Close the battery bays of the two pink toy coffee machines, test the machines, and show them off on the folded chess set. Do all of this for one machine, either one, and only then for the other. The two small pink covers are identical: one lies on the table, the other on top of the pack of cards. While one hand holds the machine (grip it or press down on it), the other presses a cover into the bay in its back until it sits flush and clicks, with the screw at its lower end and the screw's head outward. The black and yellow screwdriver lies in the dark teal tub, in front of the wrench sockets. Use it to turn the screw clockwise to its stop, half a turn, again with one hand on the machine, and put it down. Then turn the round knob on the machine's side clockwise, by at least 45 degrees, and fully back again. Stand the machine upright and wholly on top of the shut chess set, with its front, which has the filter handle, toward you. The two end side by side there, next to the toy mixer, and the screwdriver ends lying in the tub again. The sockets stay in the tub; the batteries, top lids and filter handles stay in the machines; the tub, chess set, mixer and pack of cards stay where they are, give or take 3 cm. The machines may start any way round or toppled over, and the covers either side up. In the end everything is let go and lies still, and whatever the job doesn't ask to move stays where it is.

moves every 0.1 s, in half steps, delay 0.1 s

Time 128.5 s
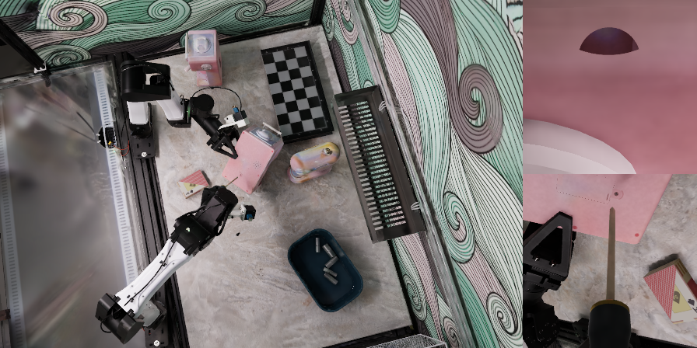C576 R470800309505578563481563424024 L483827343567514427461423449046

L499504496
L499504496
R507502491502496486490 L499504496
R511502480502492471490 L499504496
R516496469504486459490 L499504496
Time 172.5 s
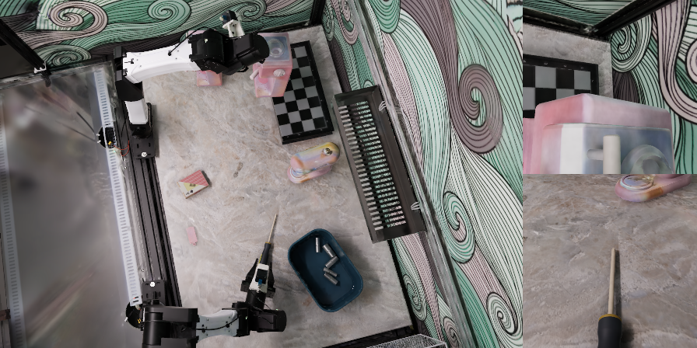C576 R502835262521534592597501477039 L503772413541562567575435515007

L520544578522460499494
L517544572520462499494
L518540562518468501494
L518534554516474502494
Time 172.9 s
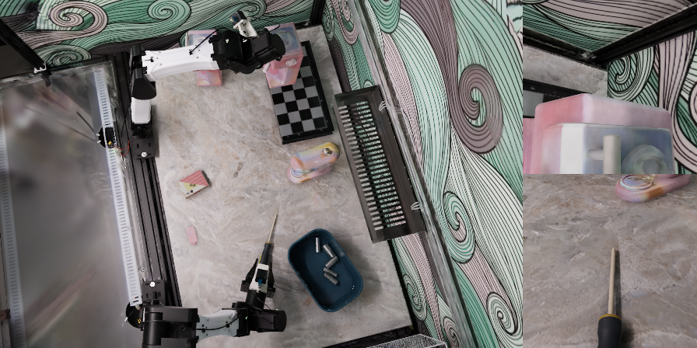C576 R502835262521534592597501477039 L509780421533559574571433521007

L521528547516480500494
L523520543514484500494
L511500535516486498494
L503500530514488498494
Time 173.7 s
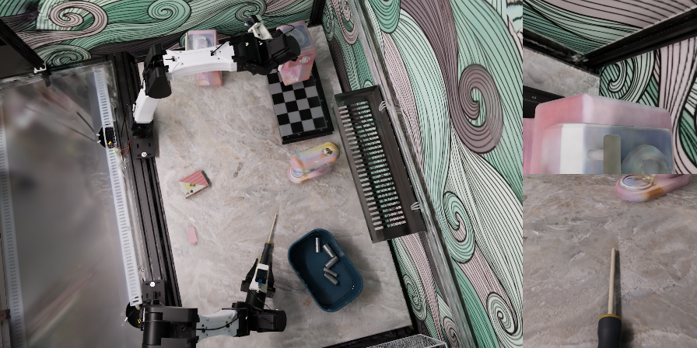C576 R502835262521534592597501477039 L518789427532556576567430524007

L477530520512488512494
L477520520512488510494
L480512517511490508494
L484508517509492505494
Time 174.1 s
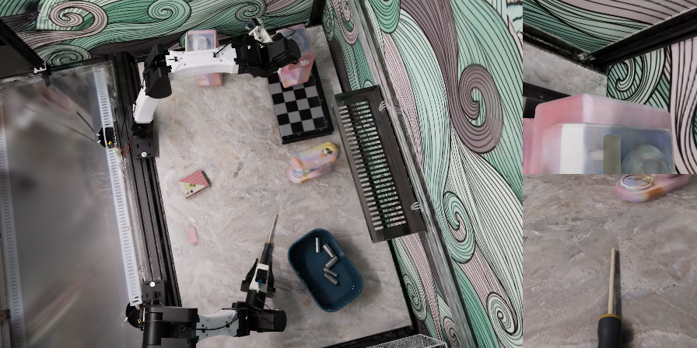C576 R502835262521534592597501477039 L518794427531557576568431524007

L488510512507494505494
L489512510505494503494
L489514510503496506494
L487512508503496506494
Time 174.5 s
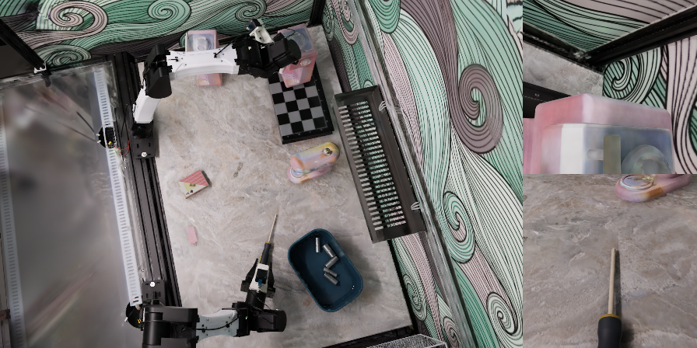C576 R502835262521534592597501477039 L519794428532556576567429524007

L485512508503496508494
L483512509505494507494
L483512509505494509494
L481512509503494510494
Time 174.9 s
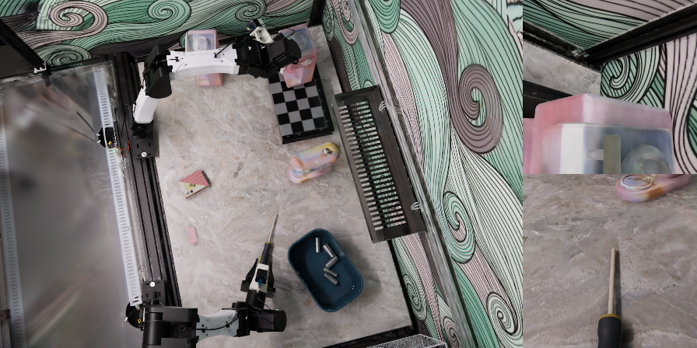C576 R502835262521534592597501477039 L520794428533556576566428524007

L481510507503494510494
L481510507503494510494
L481510507503496510494
L483510507503496510494
L483510505503496510494
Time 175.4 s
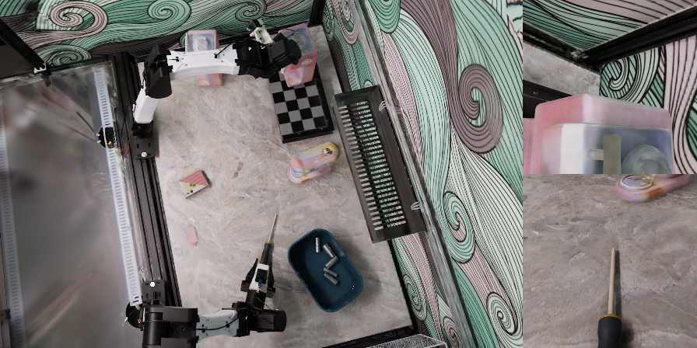C576 R502835262521534592597501477039 L520795428533555577565428524007

L484508504502498510494
L486508502502498510494
L488508502499500508494
L490508502499500508494
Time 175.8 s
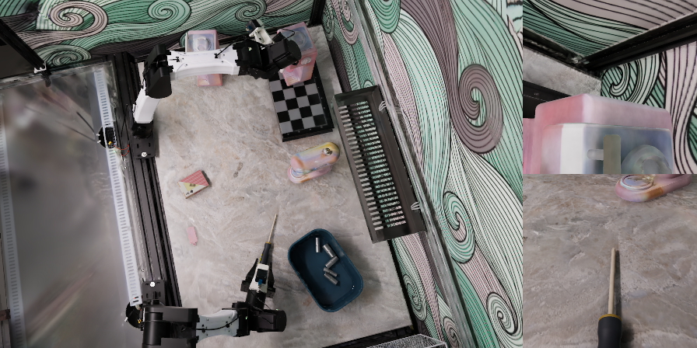C576 R502835262521534592597501477039 L519795429531554578565428524007

L492508499499502506494
L494506499499502506494
L496506499
L496506499
L496506499
L496506499
L496506499
L496504499
L498506498
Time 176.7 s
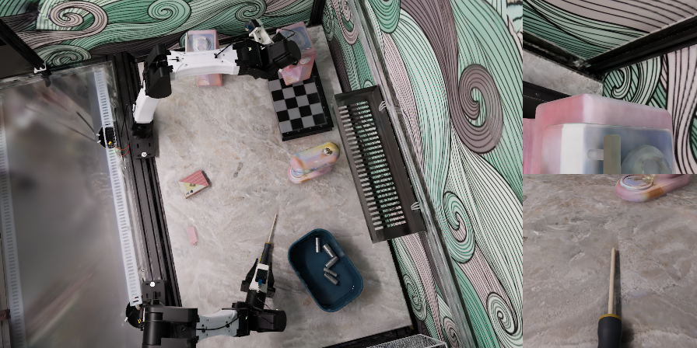C576 R502835262521534592597501477039 L518795429530554579566429523007

L500506498
L500506498
L502506498
L502504498
R477500510486494500507 L502504498498500500516
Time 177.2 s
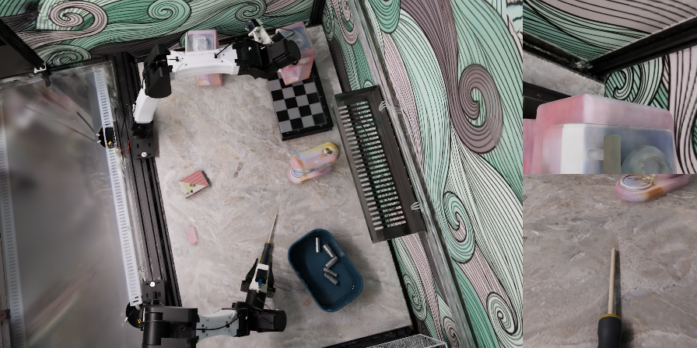C576 R502835262521534592597501477039 L518795429530554579567429523007

R452502517471490498507 L502504498498500500516
R433500524459486498500 L506502497497500496513
R423498526453482495500 L510506497
R418508523449484498500 L510500497
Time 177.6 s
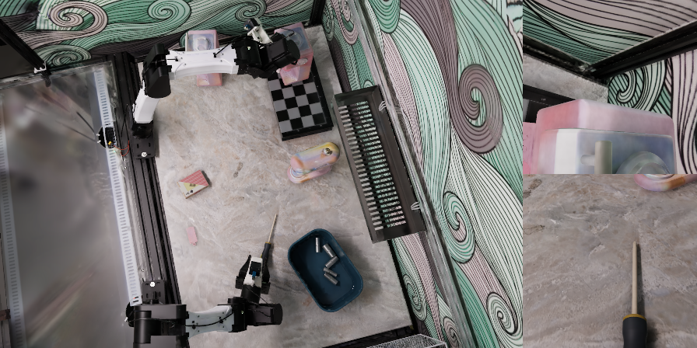C576 R496834265517544588598498482045 L517794429529554579568430523021

R416518517446486502500 L510494497
R415522513444486505500 L506486487
R419520510444488503500 L505476477
R420518506444488503500 L507456467498500490500
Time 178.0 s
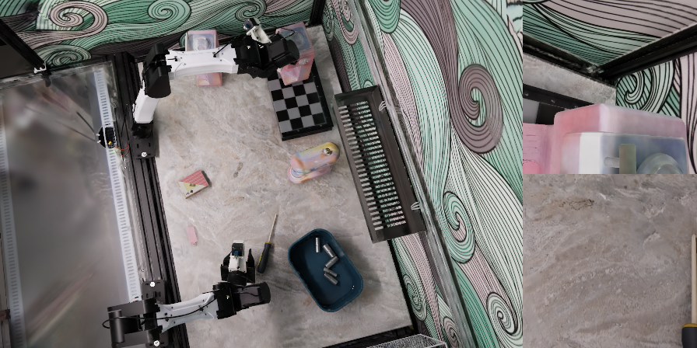C576 R484834271509563577600493494045 L515795429526557578571434524022

R420518504444488503500 L510436460500500486500
R421516502444490503500 L512420460502500484500
R426512503443492501500 L510416462502500484500
R434506502445494498500 L493424467507502491540
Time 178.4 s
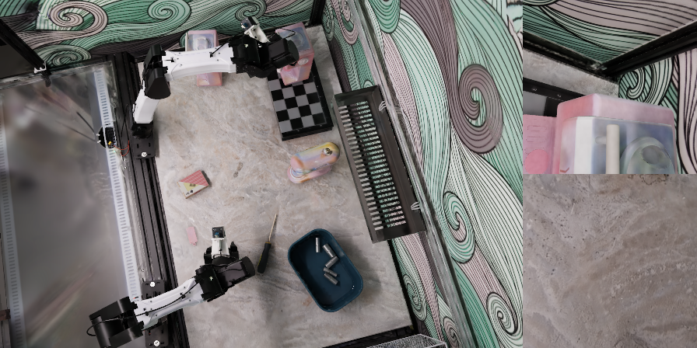C576 R468837276499583557599494510045 L514787424527558577572435524022

R440500503446496494500 L474436465512504498540
R447496500450498493500 L453470461517508507540
R451496499452498493500 L437478459524514509524
R465494495461502494500 L444476466525514504513
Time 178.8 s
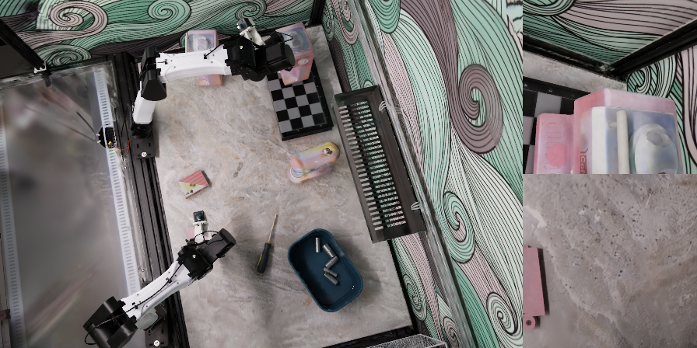C576 R456837280496593536598496520045 L505788419522559578581444519082

R467496495463502496500 L461480470526514500500
R465500495461500496500 L475492469528512498500
R463500498463498496500 L476510465526512500500
R462498500463498496500 L474512465526512500500
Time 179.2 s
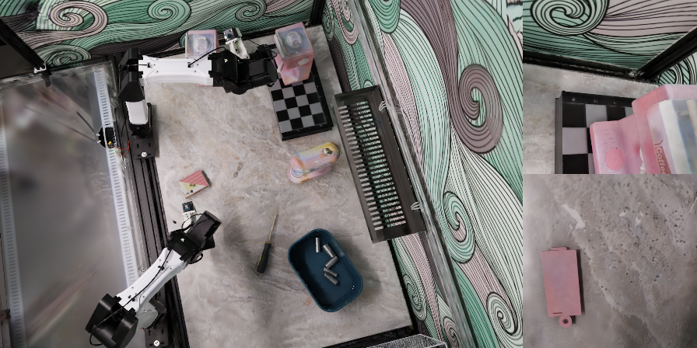C576 R450837282497597522597498525045 L495792415522555581588453509084

R463498498463498494500 L473510468528512498500
R462496500463498494500 L467508469528512498500
R477496493473500494500 L465508471528512498500
R492496487481504495500 L464510473528512498500
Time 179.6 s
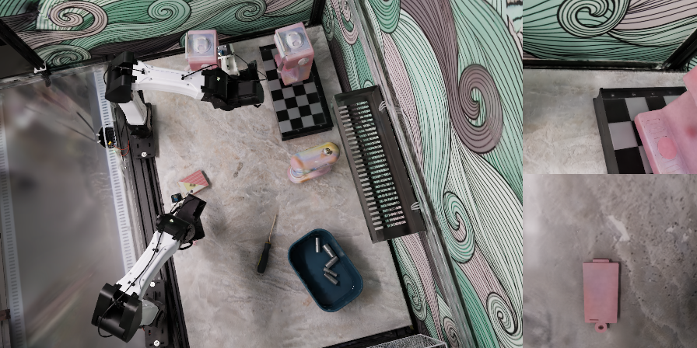C576 R442837285497600505595502531045 L485803409521549585594467496084

R504496483489506496500 L462512475526510498500
R506494489491504495500 L481496483521508491500
R507494493495502497500 L483500484521508491500
R507494493495502497500 L478508485523508492500
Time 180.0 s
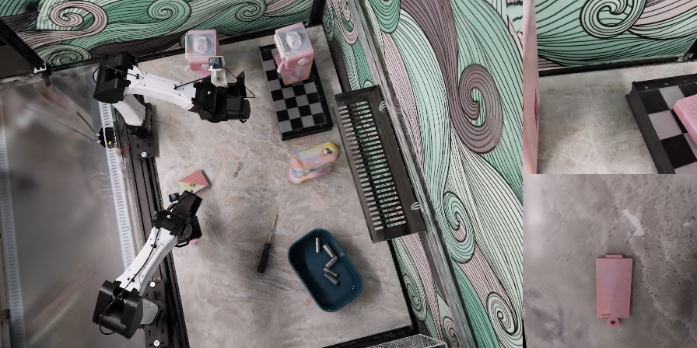C576 R441837284497600502596502529045 L477809406521544587596476488084

R507496495 L465522483524510498500
R503498495 L468532487526512500500
L476530491526512498500
L485526494526512496500
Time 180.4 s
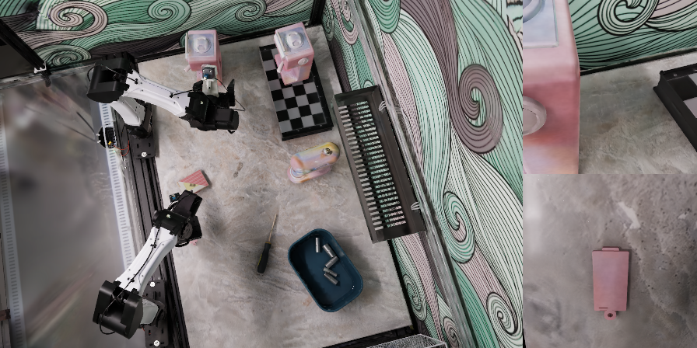C576 R442837283499600500596501529045 L466820405522537590598492480084

L505504493521510489500
L511498494518508485500
L516494496516508483500
L512500496514508486500
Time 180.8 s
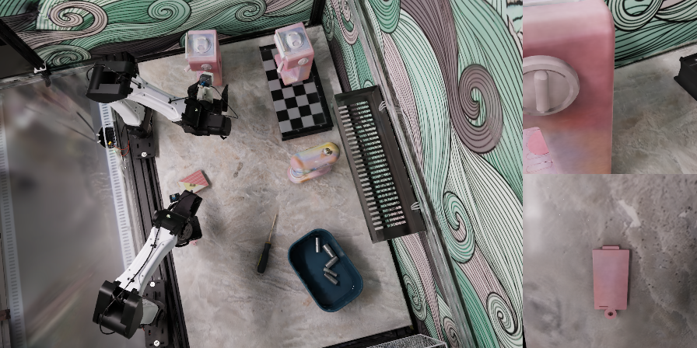C576 R442837283498600500596501529045 L463825406523532592597499476084

L513498494514506486500
L519492493512506484500
L519490493511504482500
L515494494510504484500
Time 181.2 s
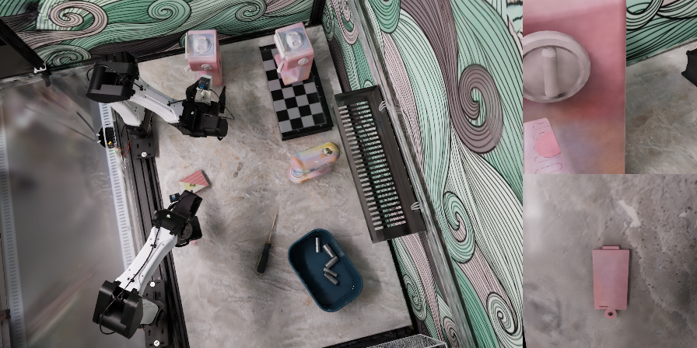C576 R442837283498600500596501529045 L461828406525529593596504473084

L515496494510504486500
L515496494510504486500
L517492493508504485500
L519488491505504483500
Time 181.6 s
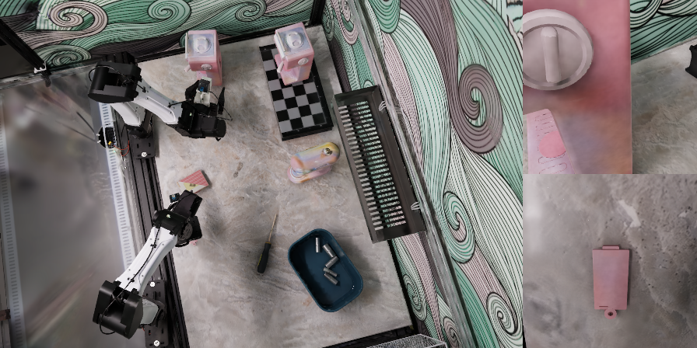C576 R442837283498600500596501529045 L460831407526526593595508471084

L521482491505502481500
L521480491503502481500
L519482491503500481500
L519482491503500481500
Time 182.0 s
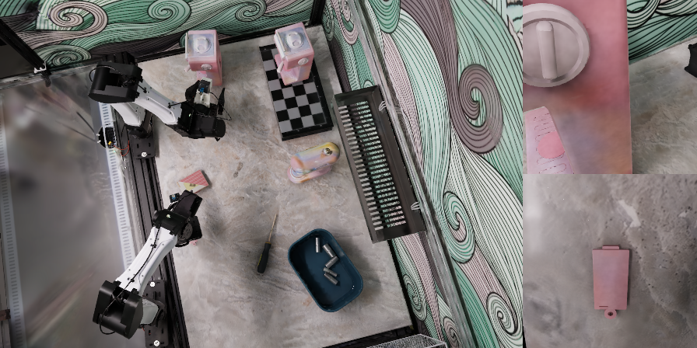C576 R442837283498600500596501529045 L460831407527525593595508470084

L517484493502500484500
L514486496502500484500
L512490496500500488500
L508494497499500492500
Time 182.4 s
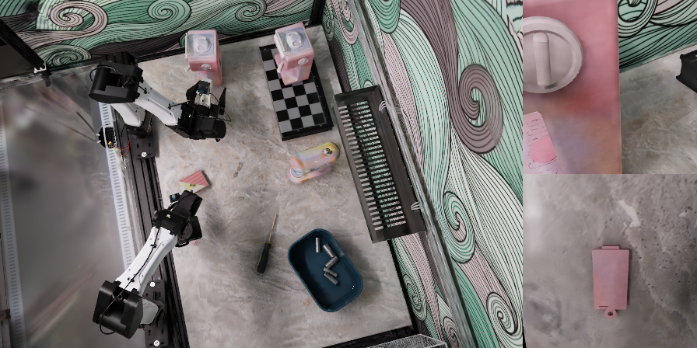C576 R442837283498600500596501529045 L462829406528522593595503470084

L504498499
hold
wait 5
R500522498 L497506523500490500500
R500546498 L495512545500480498500
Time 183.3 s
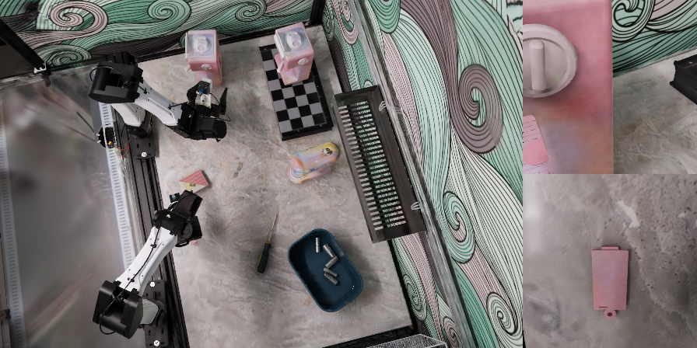C576 R442837283499600500596501529045 L462829406529522593596501470084

R499566496 L493516560500472498500
R502570498 L495516557502472498500
R505546505 L500510536502482498500
R506532511505500495500 L499508533502482498500
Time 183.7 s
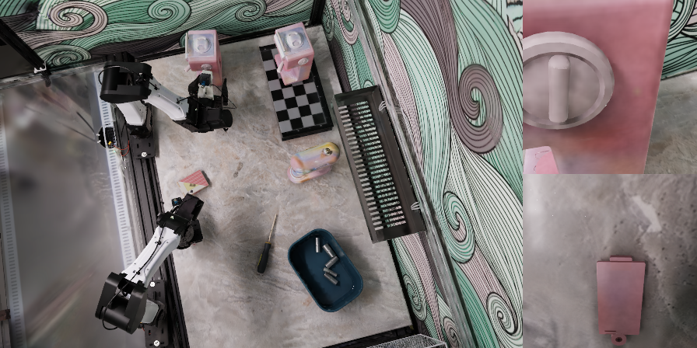C576 R441848281497600497596503528045 L461831415514522597599500486084

R506524513505500495500 L497506533502482500500
R503520508 L497506531502484500500
R500522502 L492508528502484502500
R498518502 L489508524501486504500
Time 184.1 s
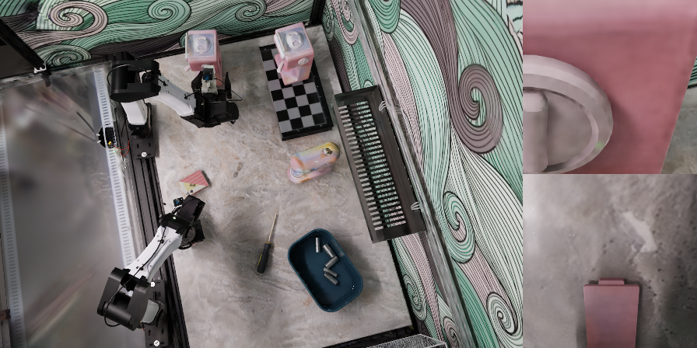C576 R442851282499600500596501528045 L462832420507522597600499493084

R498518500 L491506524500486502500
R498516500 L489506522503488504500
R498518500 L488508514503492504500
R496520501 L489506508503494504500
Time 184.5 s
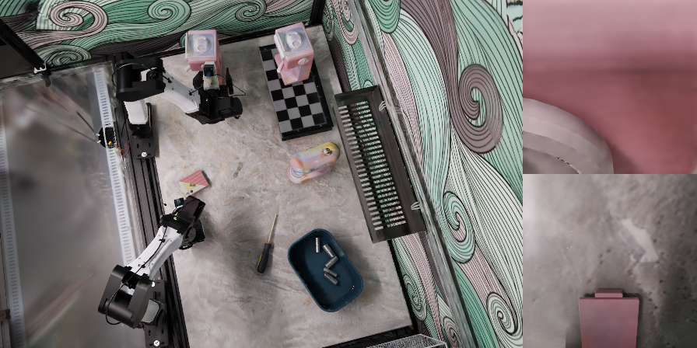C576 R442853282499600500596501528045 L462832423502522598600498499084

R496522501 L490504503
R496516499 L492502503
R498510500 L490502503
R498504500 L490504503501498506500
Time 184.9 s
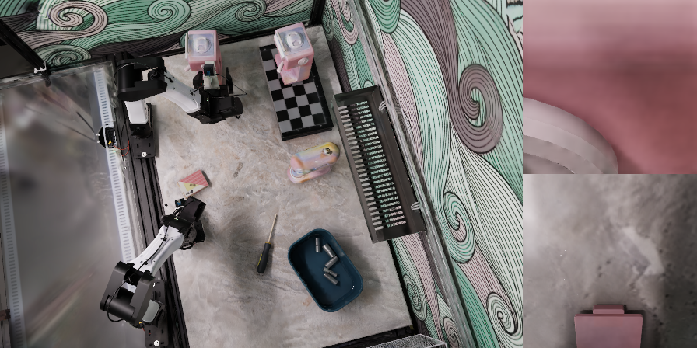C576 R442855282499600500596501528045 L462833423501522598600497500084

R498504498 L492502503
R496504499 L494504501
R495504497 L496502501
R495502497
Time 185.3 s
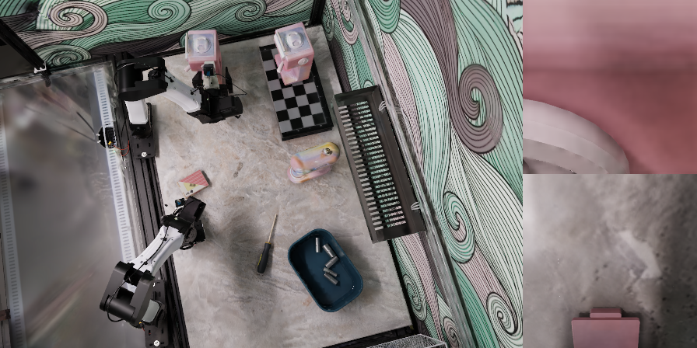C576 R443855282499600500596501528045 L461833424500521598600499501084

R497502496
hold
hold
R498502500 L498500500500500500460
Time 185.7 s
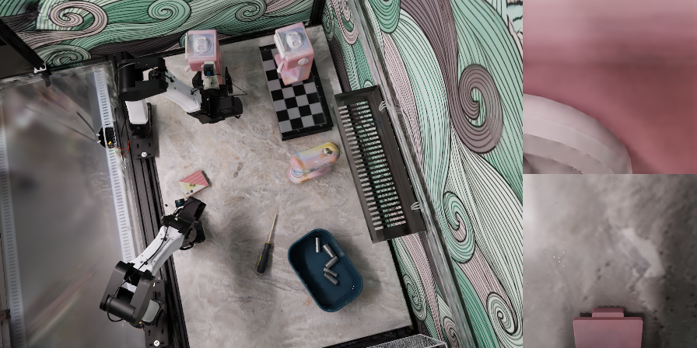C576 R442856282499600500596501528045 L461833424500521598600499501084

R498506500 L498500500500500500460
R498506500 L498500500500500500460
R498506500 L500500500500500500460
R500506500 L498500500500500500460
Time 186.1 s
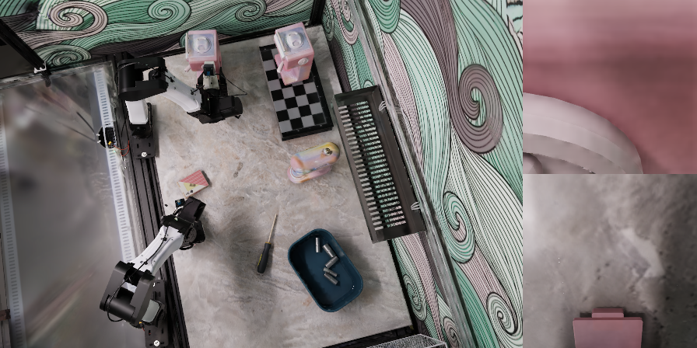C576 R442856282499600500596501528045 L461833424499521598600500501047

R500506500 L498500500500500500460
R500506500 L498500500
R500504498 L498500500
R500504498
R500504498 L500500500
R500504500500500500460
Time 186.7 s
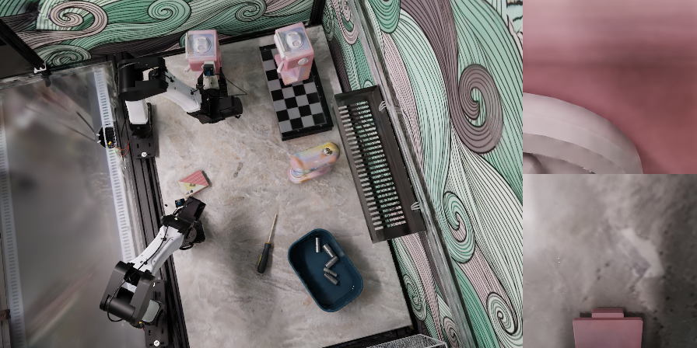C576 R442856282499600500596501528045 L461833424499521598600500501047

R500506500500500500460 L500500500
R500504498498500500475
R497500496498498500476
R499500496498500500476 L500500500
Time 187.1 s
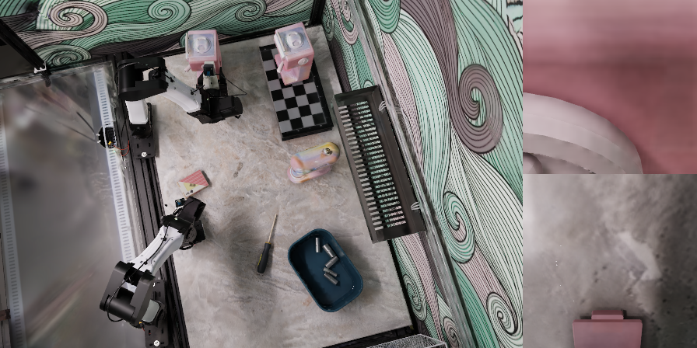C576 R443856283500600501596500528024 L461833424499521598600500501047

R497500496498500502476
R497500496
R497500496
R499500496
R499500496
R499500496
R499500496
R499500496
R499500496
R499500496 L500470500504498497490
R499498496 L498440502508498497490
R499500496 L500432502510496497490
R499500496 L510416498508508489490
R499500496 L517412495508520487490
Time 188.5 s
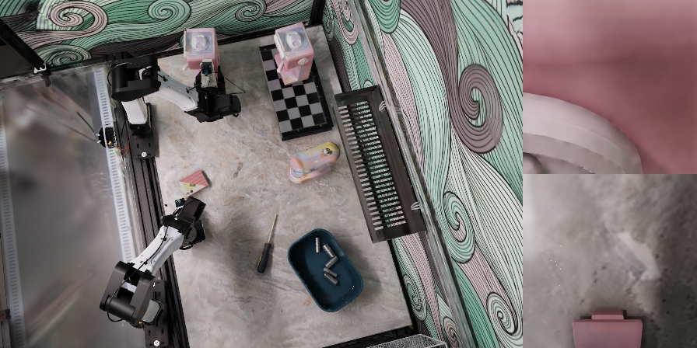C576 R443856283500600501596500528025 L460828424500522597600501500047

R499500496 L523420488501532482490
R499498496 L534434485497540480490
R499500496 L546446483491546481490
R499500496 L550454480489550479490
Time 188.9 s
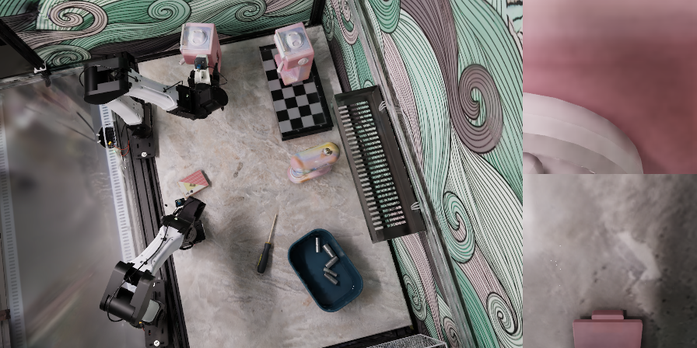C576 R443856283500600501596500528025 L460821421517525595598495483047

R499500496 L551452476486552478490
R499500496 L551450474486552474490
R499500496 L553448466486554474490
R499500496 L552450460486554474490
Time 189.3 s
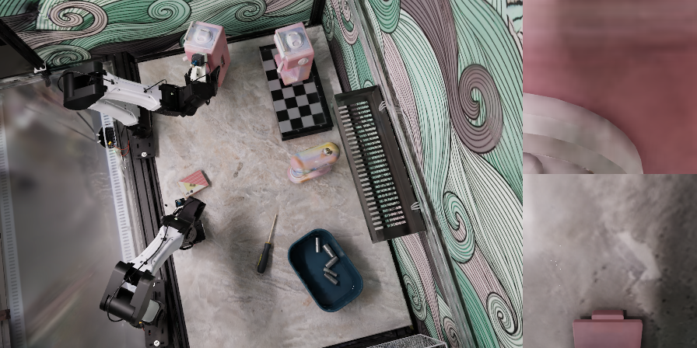C576 R443856283500600501596500528025 L463819418540533586592487463047

R499500496 L553452449486556474490
R499500496 L552452443484558474490
R499500496 L553448435484558474490
R499500496 L552444429486558472490
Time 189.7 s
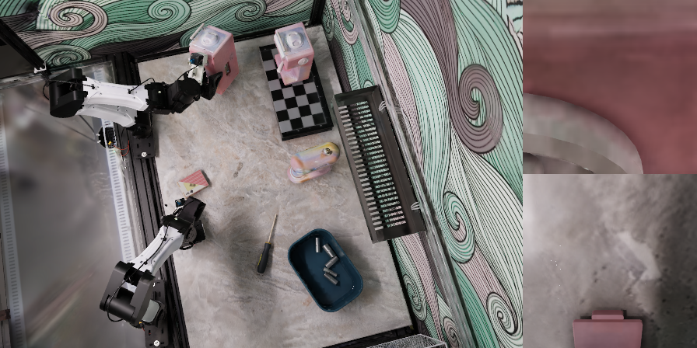C576 R443856283500600501596500528025 L465818411560539570580477444047

R499500496 L555440421485558470490
R499498496 L554436415485560468490
R499500496 L555432409485560466490
R499500496 L554426403486560464490
